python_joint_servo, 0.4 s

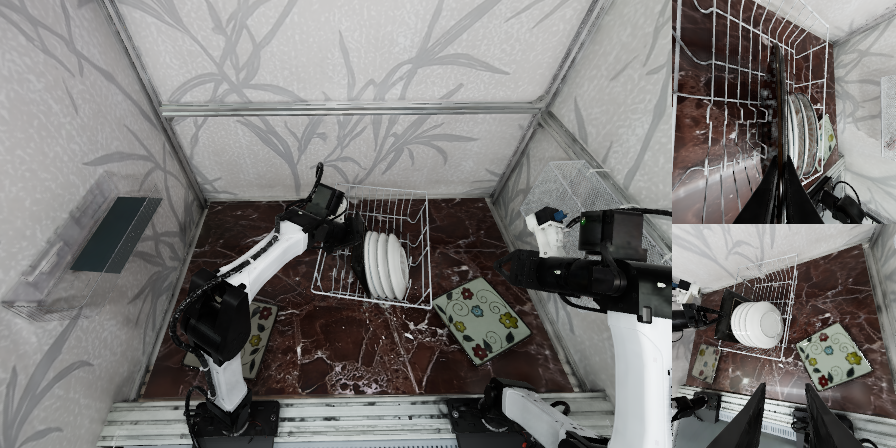R joints -10 59 90 -85 -20 3, 207 -282 350, 60 25 -76, 0 -95 -32, 40. L joints -31 105 91 -36 19 -38, 391 6 208, 35 -59 -73, -11 -80 60, 7. Camera -114 66 876, 64 -1 -77, -1 -100 0
right.servo_j([-0.171, 1.031, 1.573, -1.482, -0.348, 0.058])
right.gripper.move(0.040)
left.servo_j([-0.540, 1.833, 1.583, -0.627, 0.340, -0.671])
left.gripper.move(0.007)

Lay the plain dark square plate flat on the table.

left.servo_j([-0.503, 1.796, 1.612, -0.637, 0.420, -0.662])
left.gripper.move(0.000)
